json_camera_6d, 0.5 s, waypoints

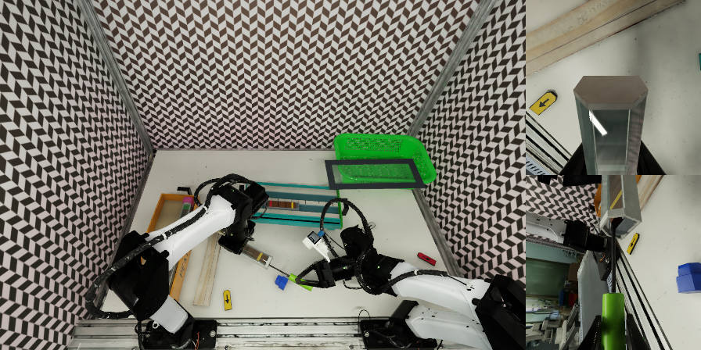R 105 290 737, -93 33 16, 24 22 95, 18. L -75 212 802, -5 62 79, 47 -68 56, 37. Camera 883, 1 -63 -77
{"right": {"position": [0.105, 0.290, 0.737], "rotation": [-0.274, -0.919, 0.285, 0.239, 0.222, 0.945], "gripper": 0.018}, "left": {"position": [-0.075, 0.212, 0.802], "rotation": [-0.880, -0.400, 0.255, 0.472, -0.679, 0.563], "gripper": 0.037}}

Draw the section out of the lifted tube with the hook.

{"right": {"position": [0.107, 0.297, 0.736], "rotation": [-0.295, -0.902, 0.317, 0.248, 0.248, 0.936], "gripper": 0.002}, "left": {"position": [-0.110, 0.201, 0.811], "rotation": [-0.869, -0.432, 0.241, 0.489, -0.676, 0.552], "gripper": 0.025}}
